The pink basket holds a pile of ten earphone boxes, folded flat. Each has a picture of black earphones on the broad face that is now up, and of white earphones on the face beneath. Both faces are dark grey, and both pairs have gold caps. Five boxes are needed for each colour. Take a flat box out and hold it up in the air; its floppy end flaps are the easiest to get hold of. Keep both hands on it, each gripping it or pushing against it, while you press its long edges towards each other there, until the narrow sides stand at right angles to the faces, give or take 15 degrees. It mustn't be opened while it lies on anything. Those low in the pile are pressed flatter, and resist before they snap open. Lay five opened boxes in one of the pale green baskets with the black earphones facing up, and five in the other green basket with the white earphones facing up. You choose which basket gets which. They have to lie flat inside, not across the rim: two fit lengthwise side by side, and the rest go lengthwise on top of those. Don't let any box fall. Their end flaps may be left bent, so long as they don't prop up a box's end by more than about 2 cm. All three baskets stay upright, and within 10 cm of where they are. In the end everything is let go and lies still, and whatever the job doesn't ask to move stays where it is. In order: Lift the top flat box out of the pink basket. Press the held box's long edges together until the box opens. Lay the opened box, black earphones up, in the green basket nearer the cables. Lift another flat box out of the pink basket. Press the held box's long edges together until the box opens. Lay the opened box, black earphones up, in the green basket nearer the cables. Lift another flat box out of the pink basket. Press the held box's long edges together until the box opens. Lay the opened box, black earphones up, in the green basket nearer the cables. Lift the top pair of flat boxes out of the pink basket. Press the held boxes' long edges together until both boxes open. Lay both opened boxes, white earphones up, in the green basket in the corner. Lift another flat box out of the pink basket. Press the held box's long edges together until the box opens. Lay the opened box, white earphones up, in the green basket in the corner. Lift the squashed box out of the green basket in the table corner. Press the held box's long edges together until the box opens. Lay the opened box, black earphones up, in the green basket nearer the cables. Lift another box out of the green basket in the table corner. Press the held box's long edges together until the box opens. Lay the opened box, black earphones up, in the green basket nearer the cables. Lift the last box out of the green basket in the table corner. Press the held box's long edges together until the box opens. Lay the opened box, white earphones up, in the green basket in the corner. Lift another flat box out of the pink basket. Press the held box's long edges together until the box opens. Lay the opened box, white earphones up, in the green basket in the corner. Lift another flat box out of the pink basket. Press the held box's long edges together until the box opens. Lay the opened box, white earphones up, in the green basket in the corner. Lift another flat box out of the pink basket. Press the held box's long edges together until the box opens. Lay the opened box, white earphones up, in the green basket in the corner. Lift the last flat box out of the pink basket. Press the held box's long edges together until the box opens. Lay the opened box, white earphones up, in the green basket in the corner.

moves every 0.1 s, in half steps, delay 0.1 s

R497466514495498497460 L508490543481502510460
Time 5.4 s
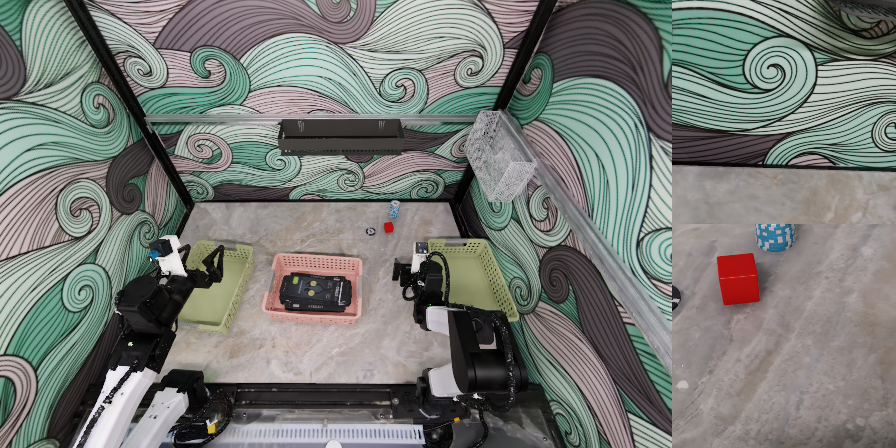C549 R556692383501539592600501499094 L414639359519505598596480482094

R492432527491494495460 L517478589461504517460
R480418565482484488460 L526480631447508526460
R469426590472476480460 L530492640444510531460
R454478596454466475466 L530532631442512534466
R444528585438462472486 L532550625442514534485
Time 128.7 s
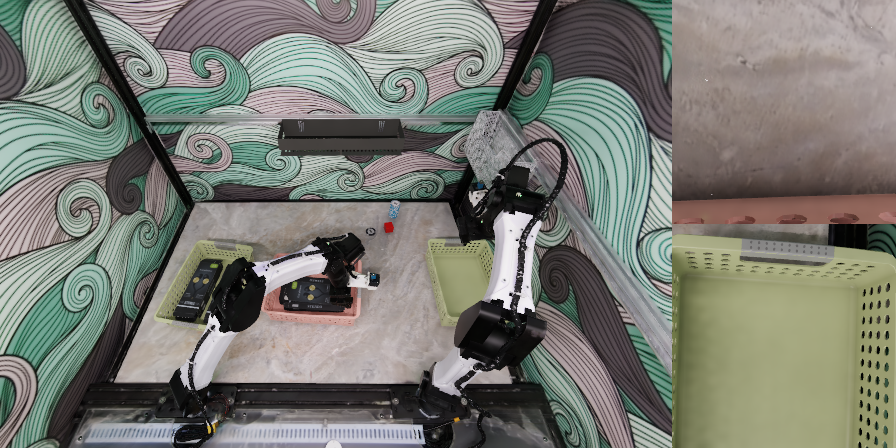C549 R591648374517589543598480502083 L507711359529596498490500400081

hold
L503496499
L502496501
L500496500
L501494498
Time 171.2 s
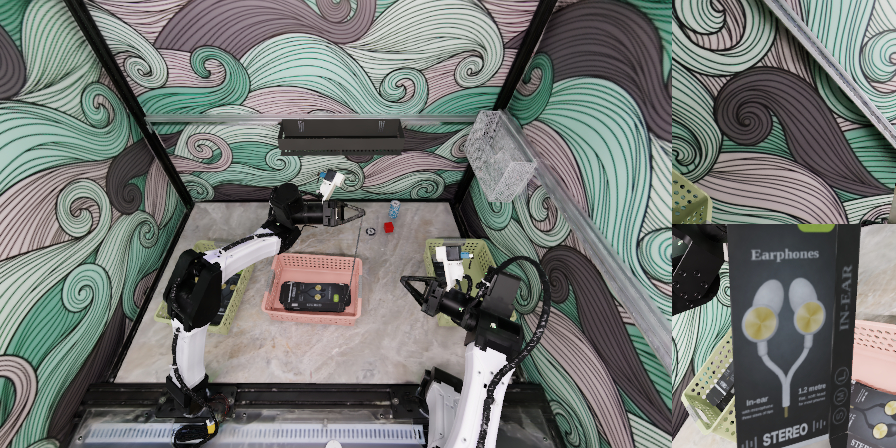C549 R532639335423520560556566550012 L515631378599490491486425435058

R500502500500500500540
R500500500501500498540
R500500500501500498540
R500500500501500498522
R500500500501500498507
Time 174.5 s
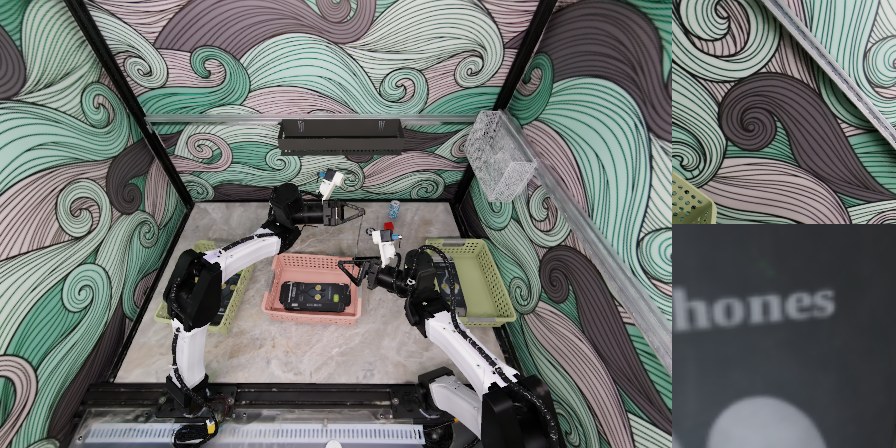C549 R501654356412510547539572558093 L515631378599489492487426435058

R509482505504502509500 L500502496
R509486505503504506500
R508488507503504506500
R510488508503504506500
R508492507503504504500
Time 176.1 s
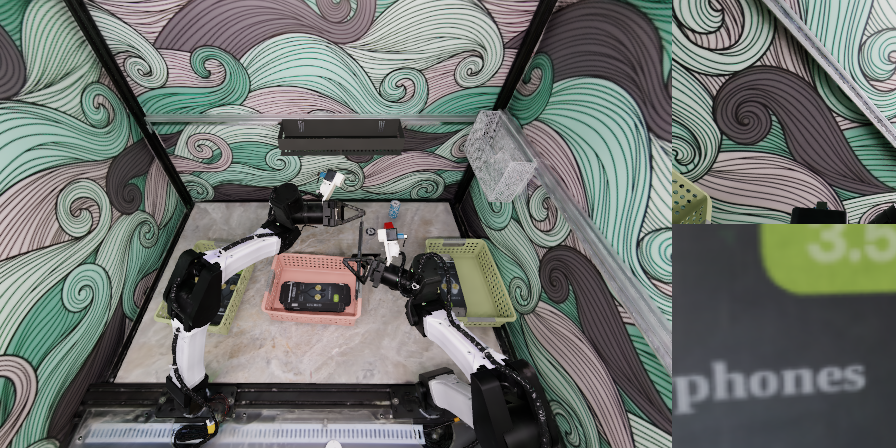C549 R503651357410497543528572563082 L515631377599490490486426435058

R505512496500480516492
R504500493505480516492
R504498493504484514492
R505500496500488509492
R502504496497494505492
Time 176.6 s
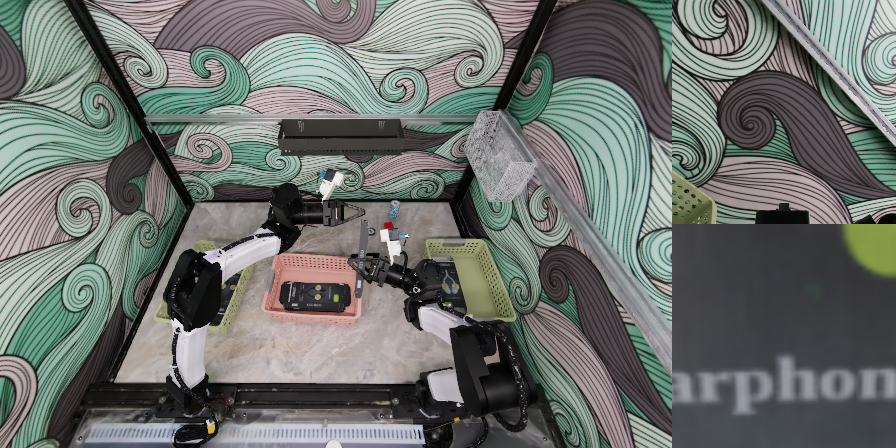C549 R504652358407487534514573567070 L515631378599489492487426434058

R500504496496496503495 L500502496
R498506495496496500495 L498502495
R498506495496494500506 L498502495
R497508494496494498500 L498502495
R496508495 L498500495
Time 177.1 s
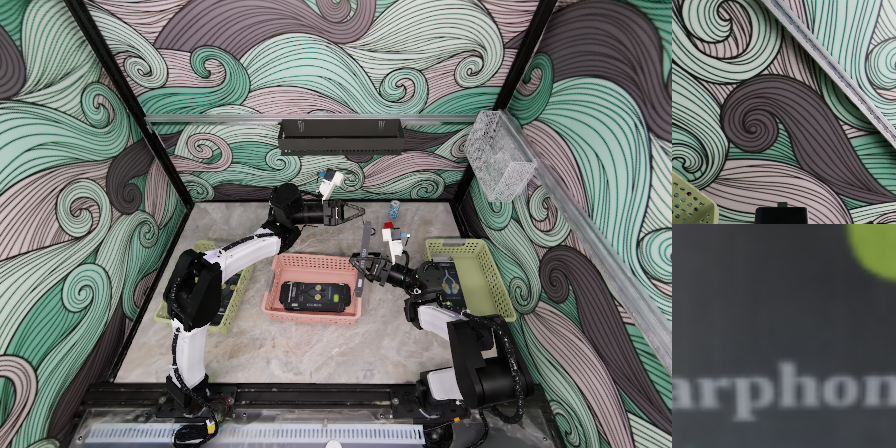C549 R505651358407486534513573567070 L515631379599490493488426434058

R497506496 L498500495
R497506496 L500500496
R498506499
R500504500
R499504502
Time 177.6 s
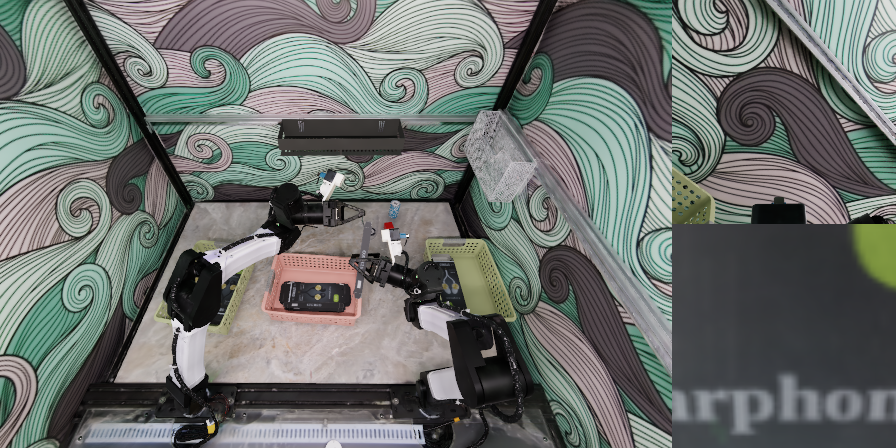C549 R504652357406486531512573567070 L515632378599490491487425435058

R501504503
R500504504 L499496502
R500502504 L499496502
R500502504 L501496503
R500502504 L499496502
R502502505 L499496502
R502502505 L499496502
R502502505 L499496502
R500500504 L499494502500498500527
R501498503 L499492502500498500527
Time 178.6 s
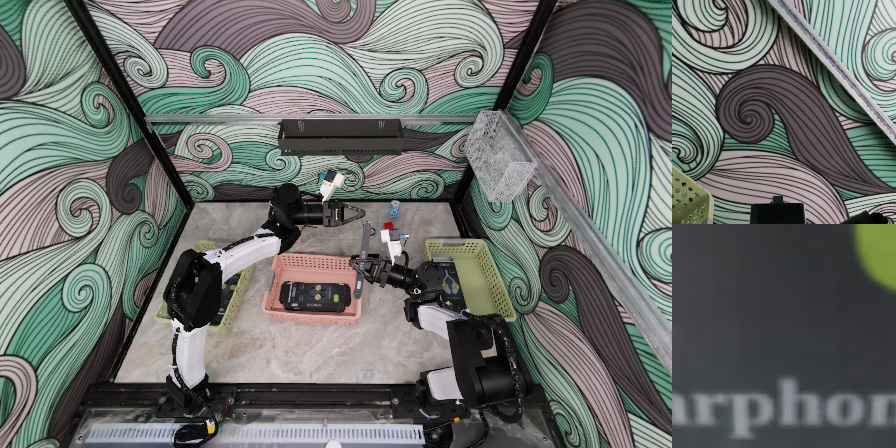C549 R504652357406487531511574566070 L515632378599490491486425436062

R527508492500504500500 L475496509503498499517
R556514478506508501500 L450502516504496500500
R577518510505522498500 L453514527511488506500
R579512544504534497500 L459516537517480511500
R581492586513546489500 L488528539524474522500
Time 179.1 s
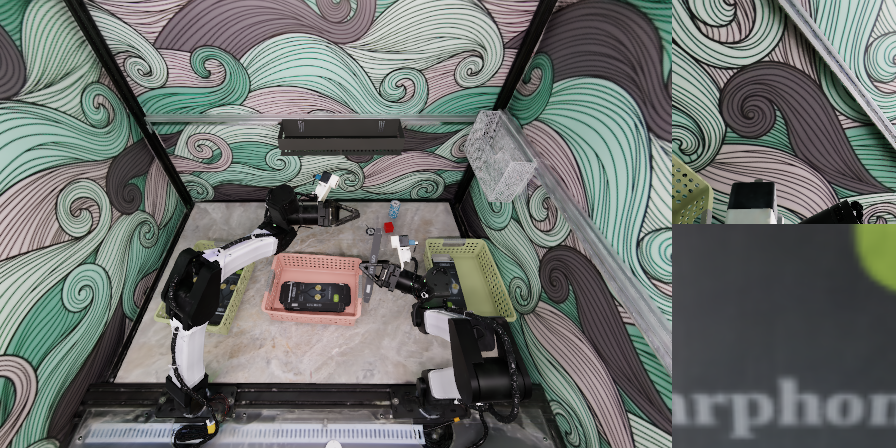C549 R513659358408491538517579559070 L511634380599491492488423438083

R588490617511556481500 L509550542526468532500
R605494633509566471500 L517572544529466546500
R615508635502570463500 L517586539532468554500
R631534618494570453500 L511594526533474564500
R641552605486568447500 L499604518534480571500
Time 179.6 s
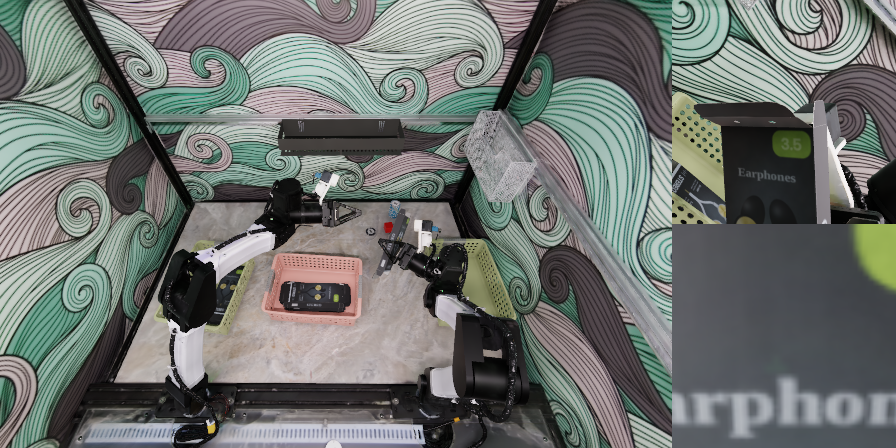C549 R531660379426502567545576547070 L513641387599508508511432427083

R651568581479562438500 L484610507533488577500
R655576563473556433500 L474616497532496582500
R657582534467546427500 L464622482529506584500
R655584513461538426500 L455628473527512588500
R649588486457528426500 L446632461521522590500
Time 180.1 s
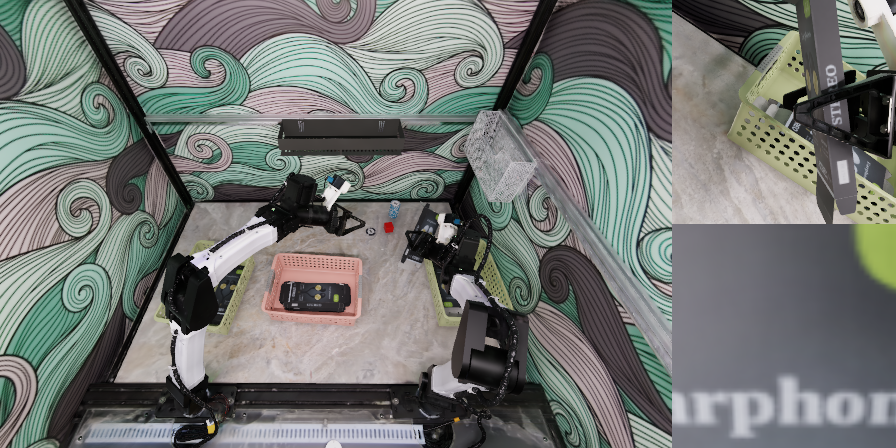C549 R559674393462538584580560509070 L512650387590539520537458417083

R644588470451520427500 L437634454519528590500
R633560462448510433500 L426628443516534591500
R631536461446504436500 L417622436512540589500
R630504455442500440500 L412612428510546585500
R644486447439498437500 L406606425506552584500
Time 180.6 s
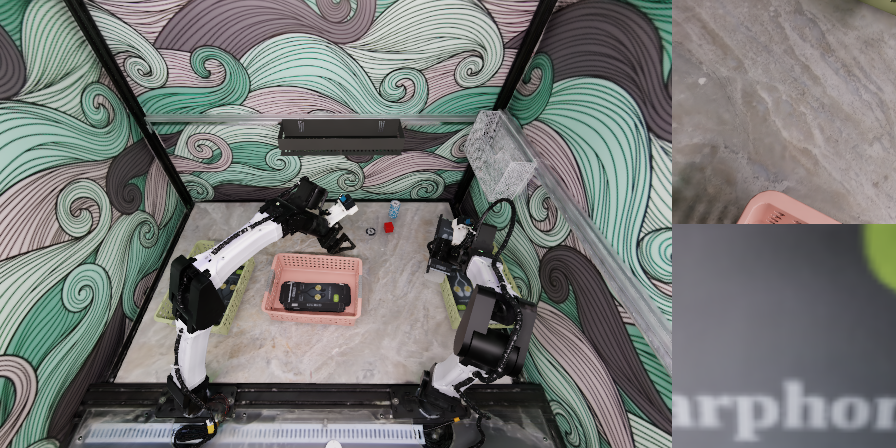C549 R578686389481571568593535490070 L504664381568571517537486408083

R671476430437496428500 L401602422503556582500
R696472419435492419500 L399594422499560580500
R714492399430482411500 L395588417496564578500
R720518384425470408500 L391580417492566576500
R681522404441476424500 L411562433490552559500
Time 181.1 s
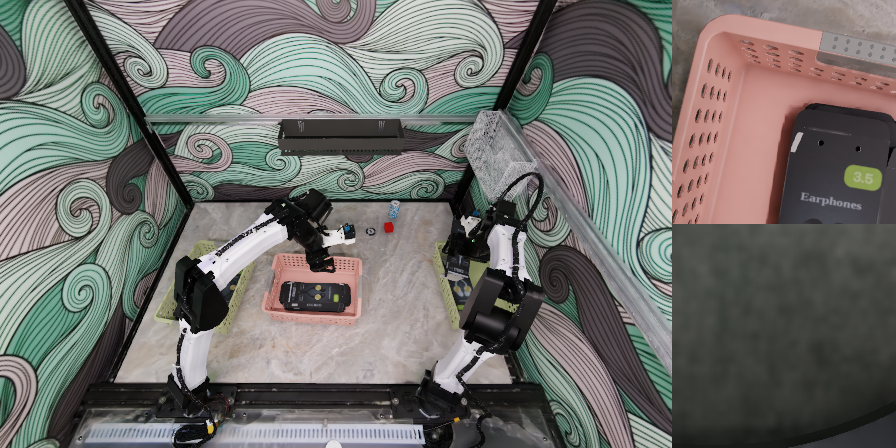C549 R595682379490593536598515489070 L491676370539592508513503401083

R574514436460478462500 L432548449488538542500
R515498476481480480500 L451540461488526530500
R507488499494486485500 L459536466486518525500
R510486508501492489500 L463534468486516522500
R509486512505494491500 L466532467486514522500
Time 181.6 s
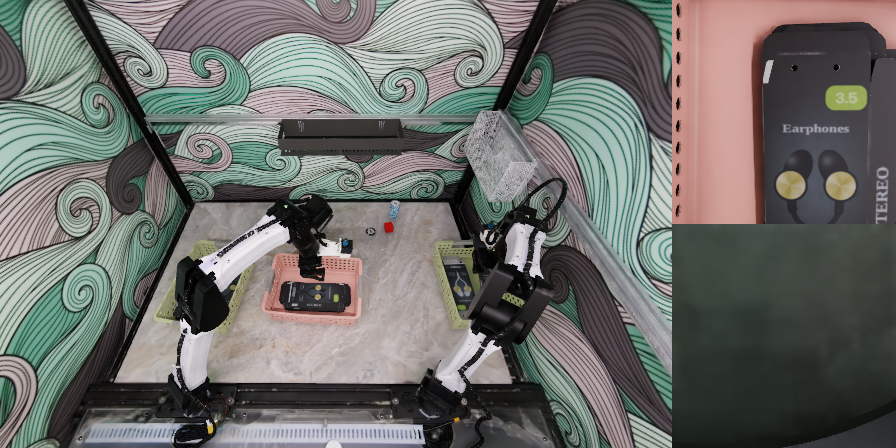C549 R610686367508599513600492496070 L486679367528596505499506400083

R508486514507496492500 L469530469485512519500
R507488513506498494500 L475524475487508516500
R505490512506500497500 L483514481490504510500
R504490509506500497500 L491504488494502506500
R503494506 L497498494
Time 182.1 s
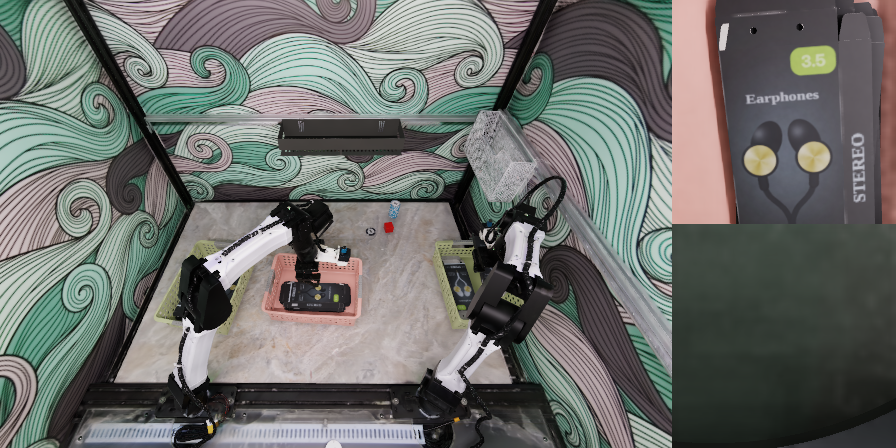C549 R611685368511598514599489499070 L482683364520598498493500400083

R501494503
R500496500 L504496502
R498496499 L504496502
R498496499 L504496505
R498496499 L504496505
R498496499 L504496505
R499498497 L504496505
R499498497 L503496504
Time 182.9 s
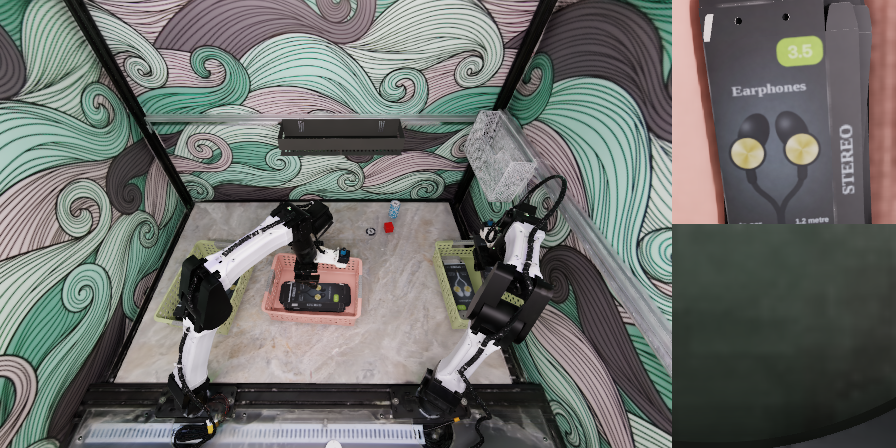C549 R611685369512598515599488499070 L482683363519598497492498400083

L504498502
hold
R498504499
R498504499
R499504497
R499504497
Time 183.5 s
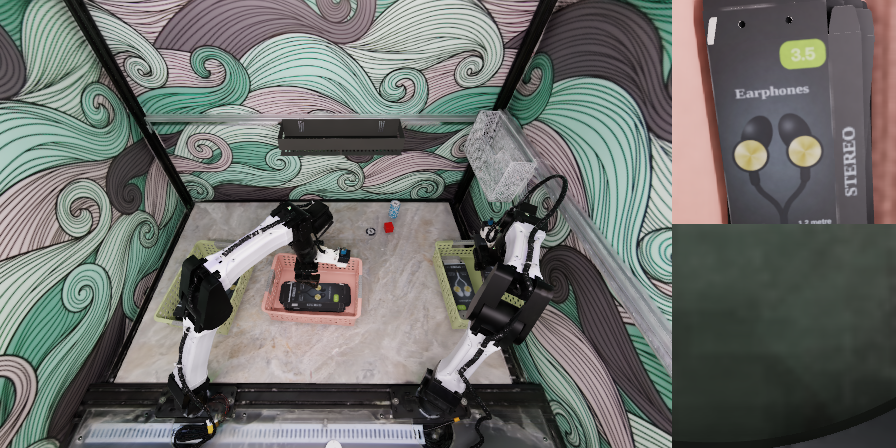C549 R611684369512598516599488499070 L482683363519598497492499400083

R499504497
R498504499
R498532499 L545530502499494493500
R499560497 L591560505498492487500
R500582500 L624590507498490483500
R505584507 L636606507496488482500
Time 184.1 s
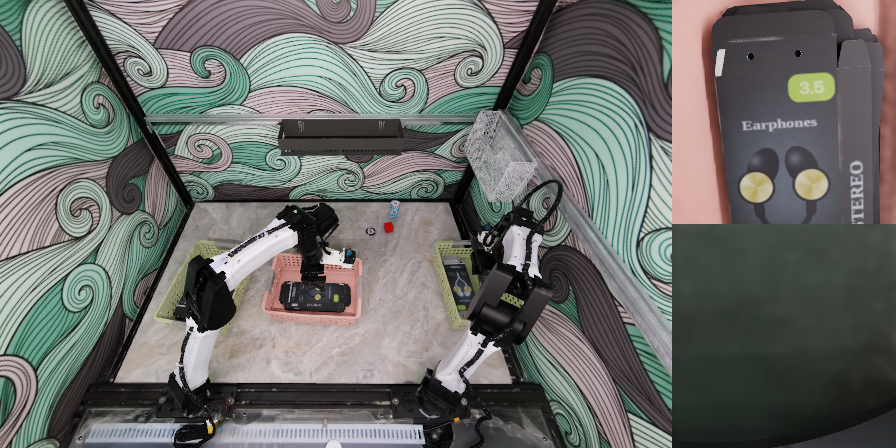C549 R610690367510599514599490499070 L489687363521598498494500400083

R512578516505500496500 L611596511498488483500
R513578518505500496500 L587582516501488482500
R513574518 L557560518502490485500
R510578515 L536552513502494488500
R509574509 L515546506499496493500
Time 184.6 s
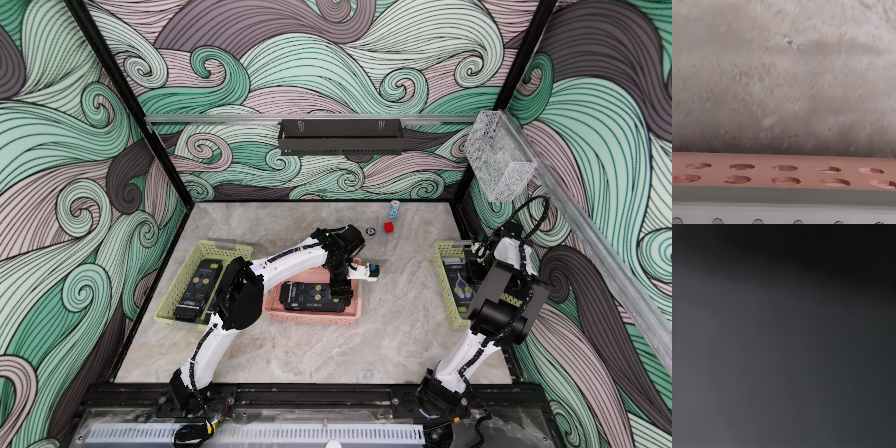C549 R610702368511598516599489499070 L506706363527596499498499400083

R508570507 L504544502
R504564505 L497538501
R503564504 L496532500
R501548503 L496526498
R502528505 L497518496
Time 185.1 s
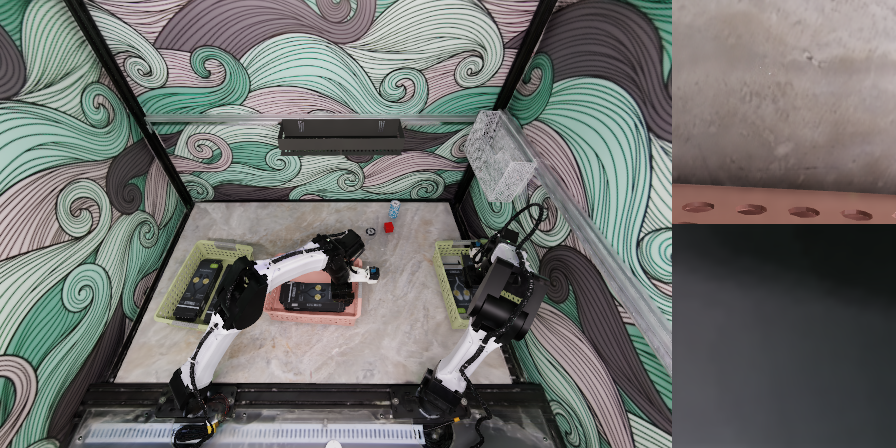C549 R611709368511598516599489498070 L507711364528596500499500400083

R502520505 L497514496
R501520503 L496516495
R500520500 L496516495
R498514499 L494514494
R498508499 L496514495
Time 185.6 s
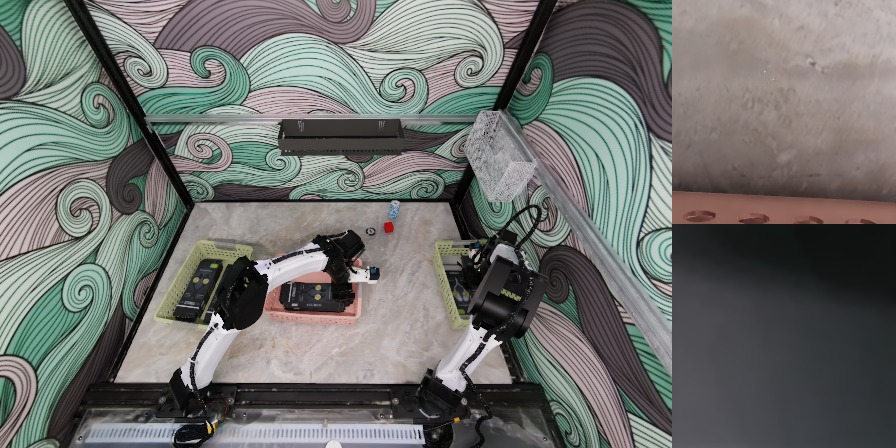C549 R611711369511598516599489498070 L508712364529596500499500400083

L496510498
L497506501
L496504503
L496502503
L496500503
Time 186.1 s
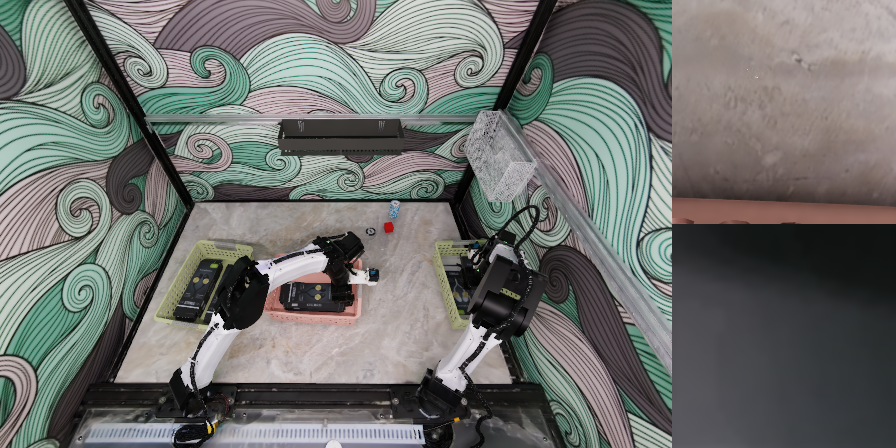C549 R611712369511598515599489499070 L507713363529596498499498400083

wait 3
R500480500
R502462501
R512448500
R521438500
R538442494
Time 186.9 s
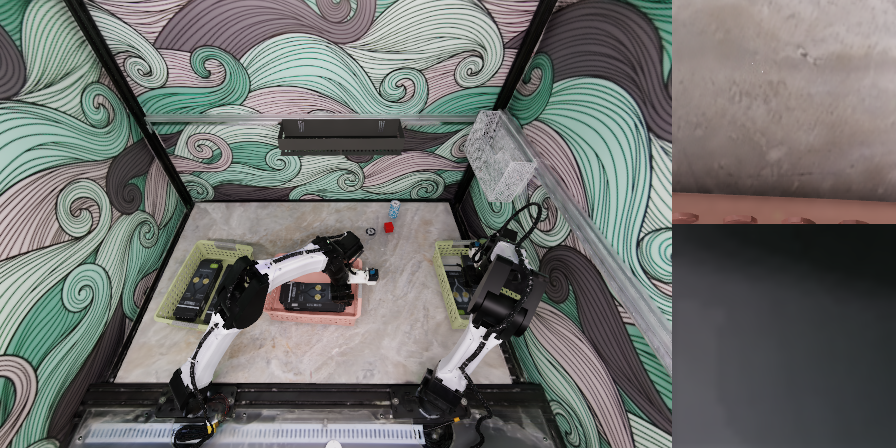C549 R611709369511598514599489499070 L507713363529596498499498400083

R549448486
R541464484
R520478488
R499494493
R494496499
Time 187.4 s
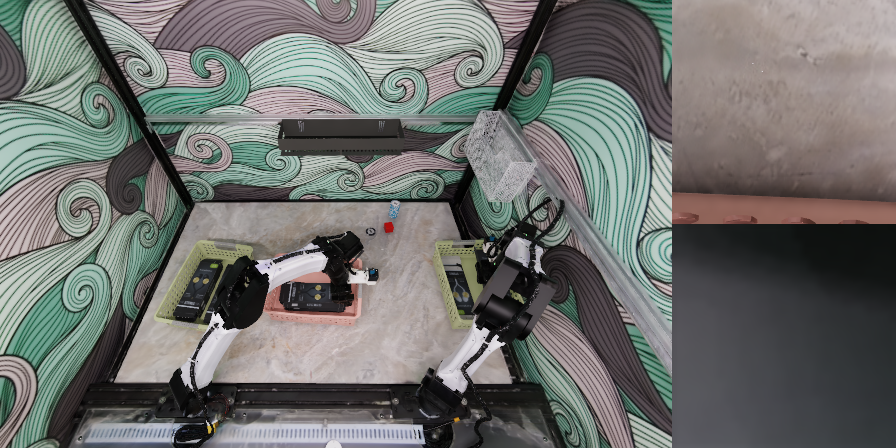C549 R619702368513598515599487497070 L507713363529596498499498400083

R496496500
R498496504
R498496504
R500496504
hold
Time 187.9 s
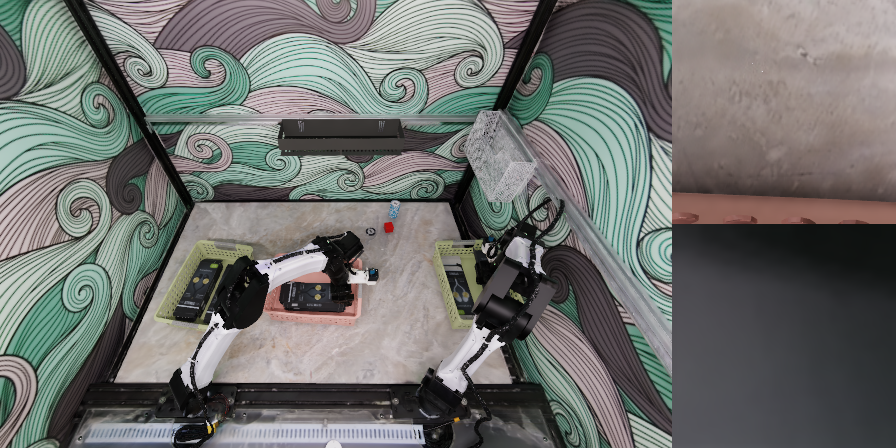C549 R618702367512598514599488499070 L507713363529596498499498400083

hold
hold
hold
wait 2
R504528493502500492500
R507556488502498485500
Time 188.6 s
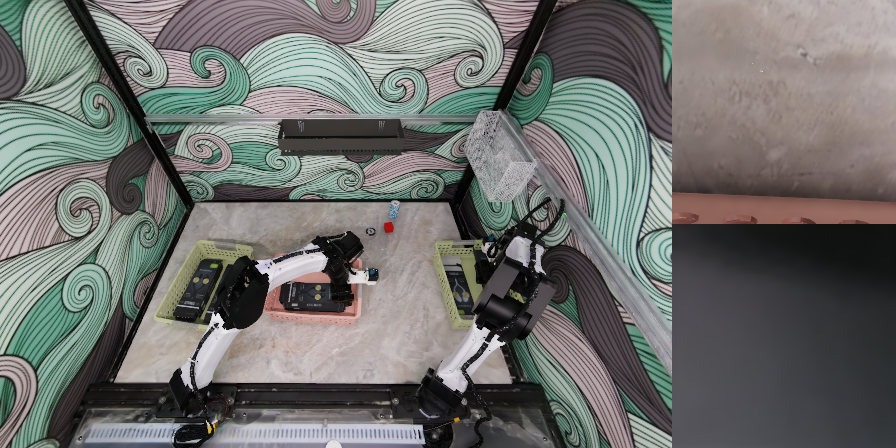C549 R618702368511598515599489499070 L507713363529596498499498400083

R506568485501498487500
R513554493502498485500
R519522511506500485500
R518512510505500487500
R510510503502500492500
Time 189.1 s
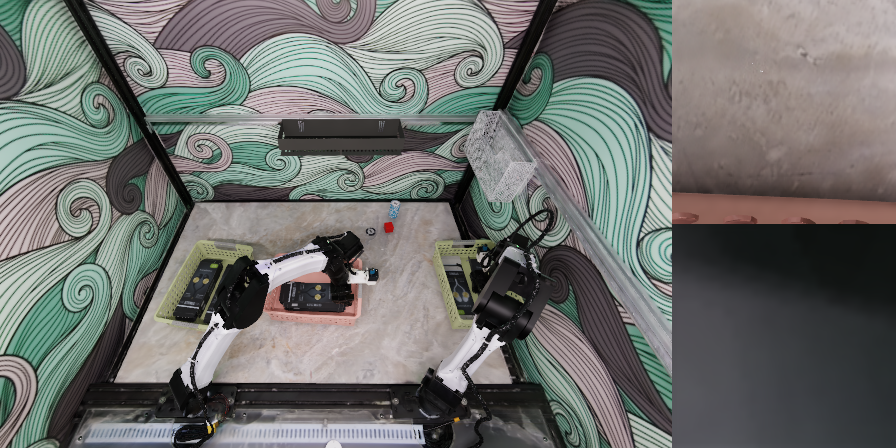C549 R618711366515598515599485500070 L507713363529596498499498400083

R505510498
R503510495
R501510494
R501508494
R502504496
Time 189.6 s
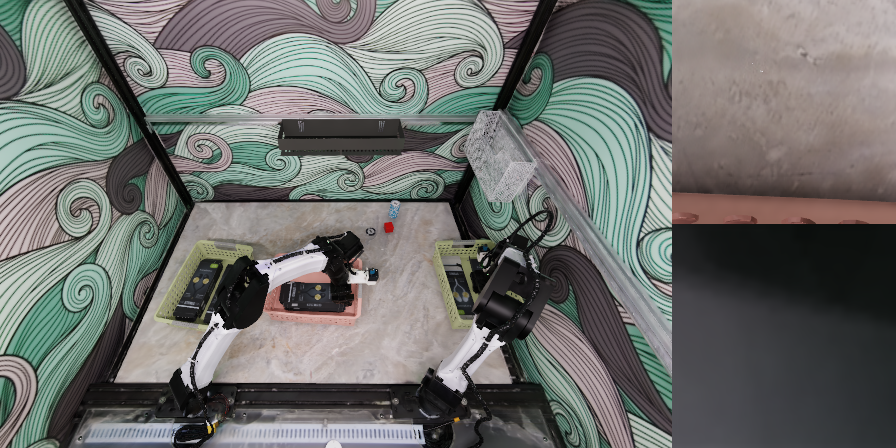C549 R619712366517597516599483500070 L507713363529596498499498400083

hold
hold
hold
hold
hold
R498500499500500500514
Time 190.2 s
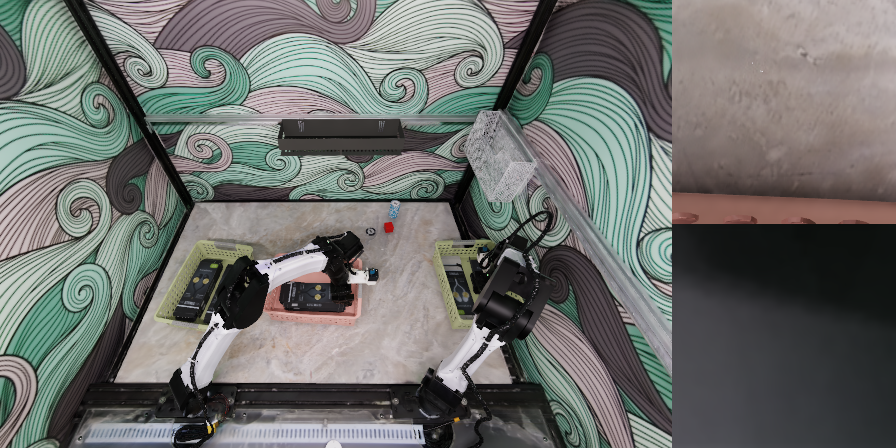C549 R619712366518597515598482500070 L507713363529596498499498400083

R498500499500500500509
hold
hold
hold
hold
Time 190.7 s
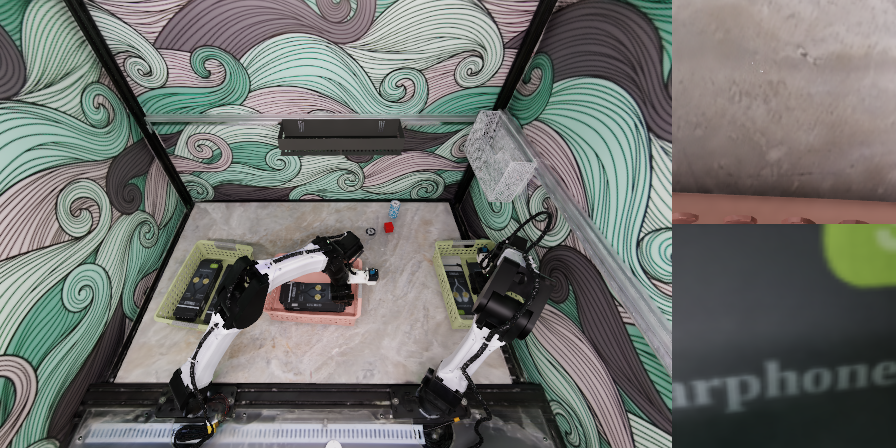C549 R619713366518597515598482500079 L507713363529596498499498400083

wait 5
R498492517508498502500
R495488534513498505500
R494482547520496509500
R495476559525494509500
R497474567528494511500
R498474570528494511500
R497484555520496509500
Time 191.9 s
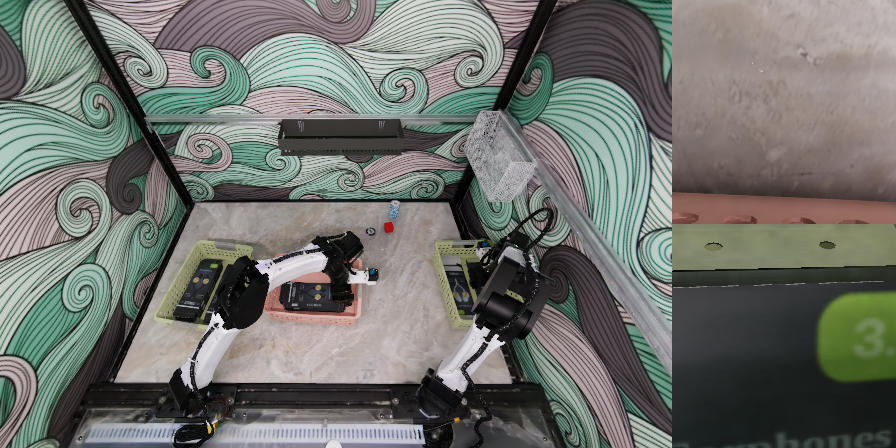C549 R619710372514596525599485501079 L507713363529596498499498400083

R497490539514498508500
R498494524509500505500
R499496518507500504500
R502496517507502504500
R502496517507502504500
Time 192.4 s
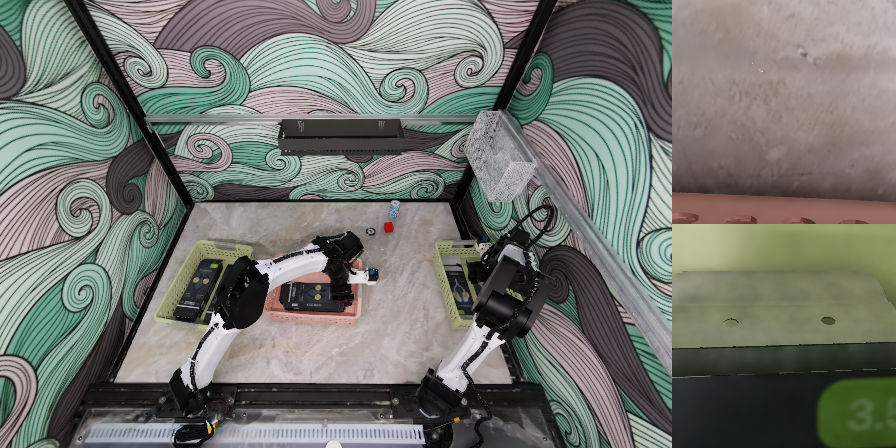C549 R618709376511595530599487502079 L507713363529596498499498400083

R501496514505502503500
R501496510
R502498505
hold
hold
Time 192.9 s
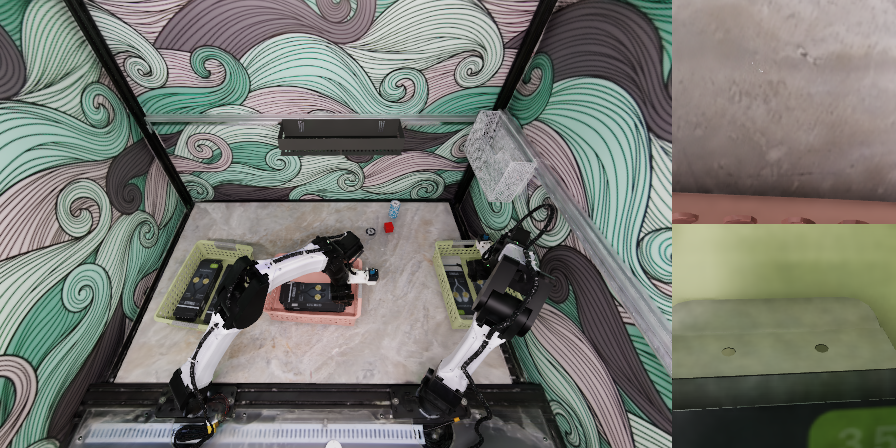C549 R618708378510594533599489501079 L507713363529596498499498400083

hold
hold
R501500498500500500495
R501500498500500500495
R501500498500500500492
R500500500500500500492
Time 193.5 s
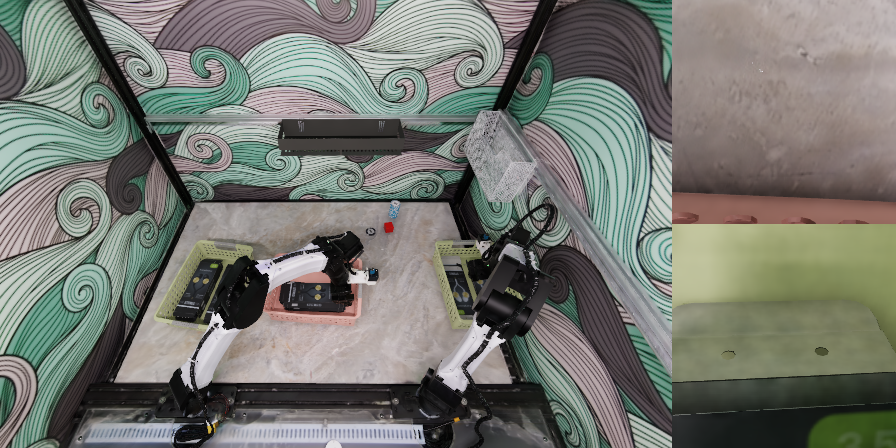C549 R618708378510594533599489501073 L507713363529596498499498400083

R501500498500500500492
R501500498500500500492
R501500498500500500495
R501500498500500500495
R501500498500500500506
